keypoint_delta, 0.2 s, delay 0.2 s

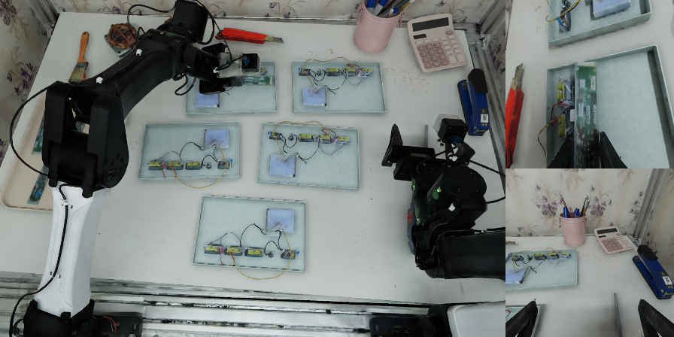R 309 590 345, 12 14 98, 99 -2 -12, 95. L -46 675 546, 59 75 30, -4 40 -92, 23. Camera 718, -1 91 42, 100 1 0

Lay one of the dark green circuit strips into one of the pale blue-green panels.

R500500500 L501513504500494515499500496
